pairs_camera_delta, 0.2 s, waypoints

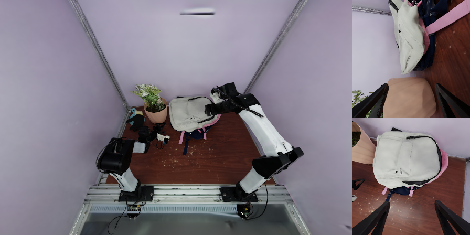R 231 -45 668, -14 8 99, 97 -19 15, 86. L -94 83 816, 66 -39 64, -14 77 62, 86. Camera 790, -1 -64 -77

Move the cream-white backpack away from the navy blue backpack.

R: position x=+1 y=-1 z=-1 rotation rx=+0.0 ry=+0.4 rz=+0.3 grip=+1 | L: position x=+4 y=-7 z=-8 rotation rx=+1.3 ry=+0.9 rz=+0.5
